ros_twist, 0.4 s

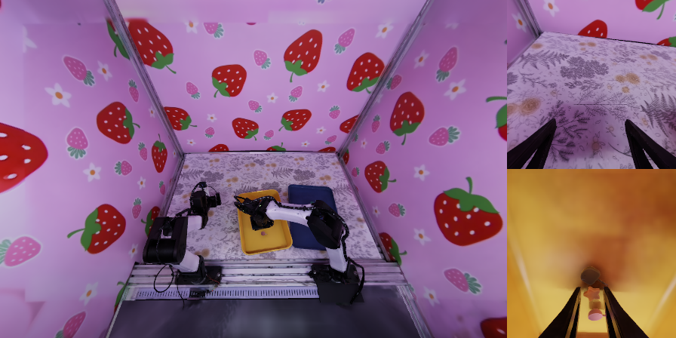R 219 23 20, 10 2 -99, 21 -98 0, 32. L 383 305 64, 86 1 -51, 5 -100 7, 93. Camera -105 60 889, 63 0 -78, -1 -100 0

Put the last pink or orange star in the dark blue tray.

right_twist: {linear: {x: -0.001, y: -0.003, z: -0.008}, angular: {x: 0.00, y: 0.00, z: 0.00}}
right_gripper: {position: 0.032}
left_twist: {linear: {x: 0.000, y: 0.000, z: 0.000}, angular: {x: 0.00, y: 0.00, z: 0.00}}
left_gripper: {position: 0.093}
